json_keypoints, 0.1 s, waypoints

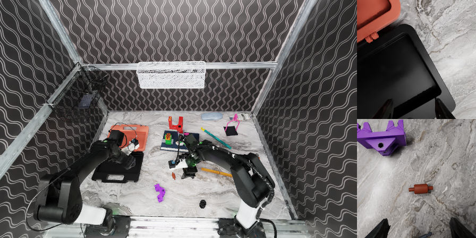R 247 -30 70, -13 50 -86, 96 29 2, 74. L 285 255 84, 18 -18 -97, -52 -85 6, 52. Camera -82 -44 870, 66 4 -75, 3 -100 -3
{"right": {"points": [262.7, -90.0, 173.2, 202.6, -43.6, 69.1, 292.3, -17.0, 71.3]}, "left": {"points": [263.5, 276.2, 200.1, 266.5, 223.7, 86.3, 303.8, 285.5, 81.7]}}

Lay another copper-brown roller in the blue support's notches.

{"right": {"points": [266.7, -66.6, 164.7, 204.3, -25.6, 59.5, 293.6, 5.1, 60.9]}, "left": {"points": [282.6, 330.2, 211.2, 289.0, 282.4, 95.6, 318.3, 347.8, 92.4]}}
